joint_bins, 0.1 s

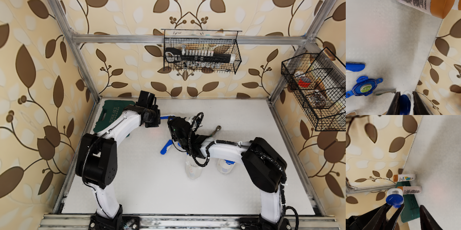R joints 49 115 75 14 27 94, 418 77 171, 87 34 -37, -29 -25 -92, 45. L joints -17 104 82 -31 6 -108, 452 145 159, 54 -30 -79, 84 6 55, 19. Camera -134 67 885, 64 1 -77, 1 -100 0

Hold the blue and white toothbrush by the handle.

127 129 129 128 127 128 119 129 129 128 127 130 129 12
